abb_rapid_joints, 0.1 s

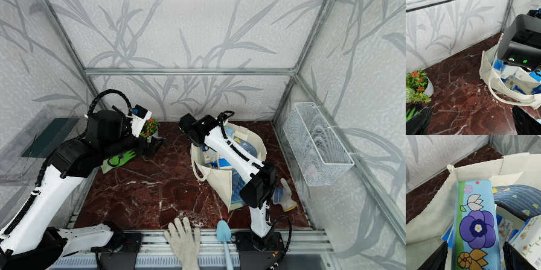R joints 43 111 119 -88 44 78, 360 -130 284, 56 -43 -71, -63 -78 -3, 65. L joints -33 69 95 -56 1 0, 273 119 415, 71 -48 -52, -57 -82 -1, 95. Camera -124 -60 881, 65 -1 -76, -1 -100 0
T_ROB_R: MoveAbsJ [43.2,111.0,119.2,-88.1,44.1,78.2], vmax, fine, tool0;
T_ROB_R: g_MoveTo 65.2;
T_ROB_L: MoveAbsJ [-33.5,69.2,94.7,-56.0,0.7,0.2], vmax, fine, tool0;
T_ROB_L: g_MoveTo 94.6;

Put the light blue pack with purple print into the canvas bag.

T_ROB_R: MoveAbsJ [44.4,109.0,125.1,-90.3,39.2,72.1], vmax, fine, tool0;
T_ROB_R: g_MoveTo 65.8;
